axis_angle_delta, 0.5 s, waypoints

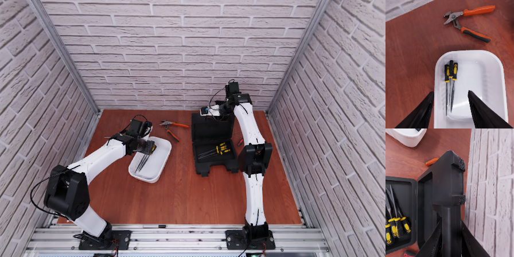R 543 -162 192, 37 50 -78, 87 11 48, 24. L 398 180 118, 51 -3 -86, -30 -95 -14, 59. Camera -104 -48 901, 62 -1 -79, 0 -100 2

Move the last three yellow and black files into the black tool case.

right rotation: 0.21 -0.04 0.98 0.2; gripper: 2.0
left position: 2.7 -0.6 -6.9; rotation: 0.10 0.57 -0.81 0.6; gripper: 6.0
